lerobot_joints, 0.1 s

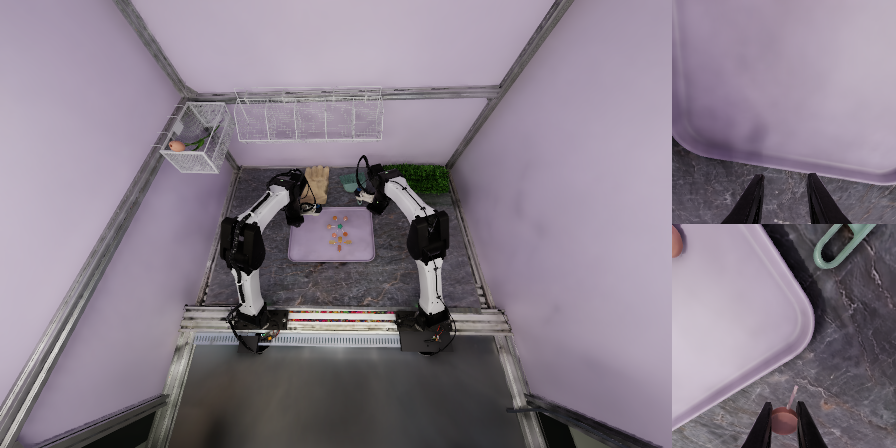R joints 19 134 117 -72 1 -37, 438 -156 64, 2 1 -100, 82 -58 1, 20. L joints -17 122 100 -69 -3 58, 388 196 70, -3 5 -100, -96 -27 2, 31. Camera 0 0 850, 44 3 -90, 1 -100 -3
{"right_j1.pos": 19.0, "right_j2.pos": 133.8, "right_j3.pos": 117.3, "right_j4.pos": -72.0, "right_j5.pos": 0.6, "right_j6.pos": -37.2, "right_grip.pos": 22, "left_j1.pos": -16.9, "left_j2.pos": 122.1, "left_j3.pos": 100.1, "left_j4.pos": -69.5, "left_j5.pos": -3.1, "left_j6.pos": 57.6, "left_grip.pos": 34}

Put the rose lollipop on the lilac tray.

{"right_j1.pos": 24.0, "right_j2.pos": 131.8, "right_j3.pos": 117.6, "right_j4.pos": -72.6, "right_j5.pos": -0.2, "right_j6.pos": -46.1, "right_grip.pos": 16, "left_j1.pos": -12.7, "left_j2.pos": 116.7, "left_j3.pos": 95.7, "left_j4.pos": -68.1, "left_j5.pos": -2.2, "left_j6.pos": 61.9, "left_grip.pos": 32}
